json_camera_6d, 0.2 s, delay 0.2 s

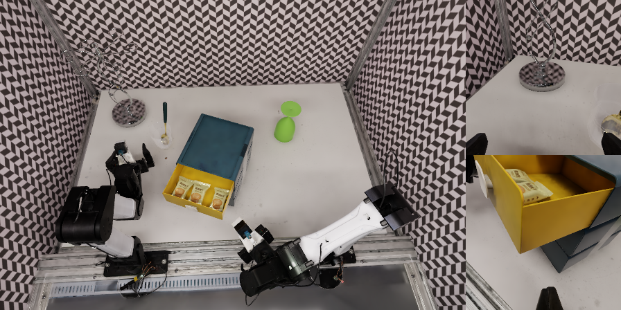R 18 206 817, -55 -49 68, 76 -64 15, 0. L -363 -16 995, -28 -74 61, 96 -25 13, 94. Camera 971, 0 -50 -87
{"right": {"position": [0.018, 0.206, 0.817], "rotation": [-0.358, -0.597, -0.718, 0.756, -0.637, 0.153], "gripper": 0.000}, "left": {"position": [-0.363, -0.016, 0.995], "rotation": [-0.053, -0.619, -0.784, 0.959, -0.250, 0.132], "gripper": 0.094}}

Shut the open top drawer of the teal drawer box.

{"right": {"position": [-0.029, 0.218, 0.788], "rotation": [-0.449, -0.564, -0.693, 0.684, -0.716, 0.139], "gripper": 0.001}, "left": {"position": [-0.363, -0.016, 0.995], "rotation": [-0.053, -0.619, -0.784, 0.959, -0.250, 0.132], "gripper": 0.094}}
